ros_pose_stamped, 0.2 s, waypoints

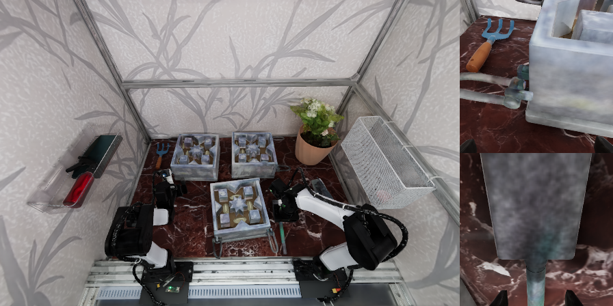R 197 -183 35, -1 0 -100, -3 -100 0, 43. L 380 336 72, 90 11 -41, 14 -99 5, 94. Camera -109 45 896, 63 1 -78, -1 -100 -1
right_pose: {position: {x: 0.1969, y: -0.1835, z: 0.0355}, orientation: {x: -1.000, y: 0.015, z: 0.005, w: 0.000}}
right_gripper: {position: 0.0428}
left_pose: {position: {x: 0.3805, y: 0.3364, z: 0.0721}, orientation: {x: -0.837, y: -0.073, z: -0.541, w: 0.019}}
left_gripper: {position: 0.0938}

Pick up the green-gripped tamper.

right_pose: {position: {x: 0.1986, y: -0.1816, z: 0.0151}, orientation: {x: -1.000, y: 0.015, z: -0.006, w: 0.007}}
right_gripper: {position: 0.0418}
